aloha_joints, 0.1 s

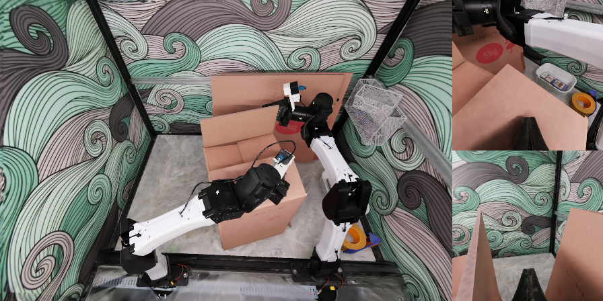R joints 4 111 109 22 -74 21, 461 -109 459, 19 98 10, 98 -19 -2, 0. L joints -71 96 109 -39 -21 -10, 205 -131 402, 61 -69 -39, -75 -66 0, 0. Camera -110 38 911, 64 0 -77, -2 -100 -2
[-1.243, 1.669, 1.910, -0.684, -0.367, -0.168, 0.00, 0.064, 1.945, 1.904, 0.382, -1.289, 0.362, 0.00]

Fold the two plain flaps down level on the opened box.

[-1.221, 1.658, 1.840, -0.668, -0.330, -0.173, 0.00, 0.063, 1.947, 1.917, 0.401, -1.284, 0.370, 0.00]
